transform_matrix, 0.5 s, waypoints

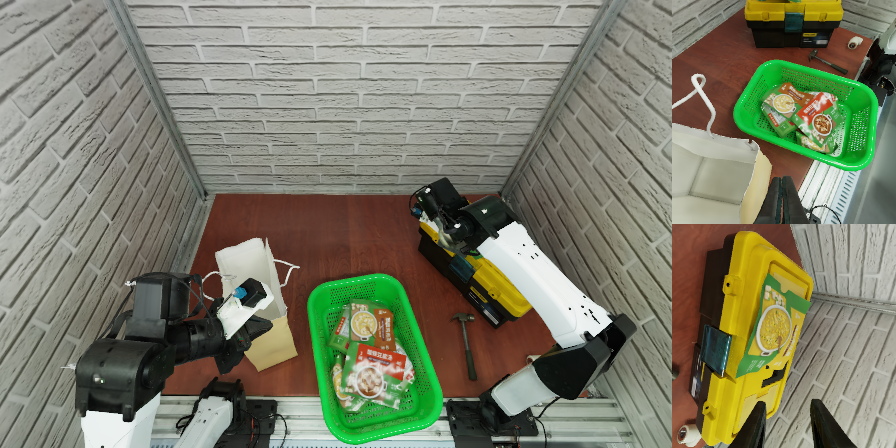R 342 -240 301, 59 -46 -66, 56 -35 75, 30. L 94 189 331, 41 -66 -62, -85 -53 1, 0. Camera -121 59 883, 63 1 -78, 1 -100 0
right matrix: 0.582 0.560 0.590 0.342 0.812 -0.355 -0.464 -0.240 -0.050 0.748 -0.661 0.301; gripper: 0.030
left matrix: 0.338 -0.846 0.412 0.094 -0.523 -0.533 -0.665 0.189 0.782 0.009 -0.623 0.331; gripper: 0.000

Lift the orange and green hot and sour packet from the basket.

right matrix: 0.433 0.776 0.458 0.257 0.880 -0.473 -0.029 -0.225 0.194 0.416 -0.888 0.274
left matrix: 0.338 -0.846 0.413 0.094 -0.524 -0.534 -0.664 0.189 0.782 0.008 -0.623 0.331
